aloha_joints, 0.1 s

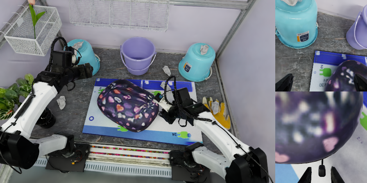R joints 26 59 37 -38 -16 -26, 203 -153 105, 30 46 -84, 83 -55 -1, 31. L joints -7 65 60 -36 -2 -17, 341 265 238, 75 -7 -66, 10 -97 22, 92. Camera -154 -32 865, 53 2 -85, 7 -100 2
[-0.123, 1.139, 1.048, -0.622, -0.028, -0.301, 1.00, 0.462, 1.032, 0.646, -0.671, -0.279, -0.460, 0.34]

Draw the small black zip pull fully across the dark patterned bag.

[-0.123, 1.139, 1.048, -0.622, -0.028, -0.301, 1.00, 0.462, 1.032, 0.646, -0.671, -0.280, -0.460, 0.05]
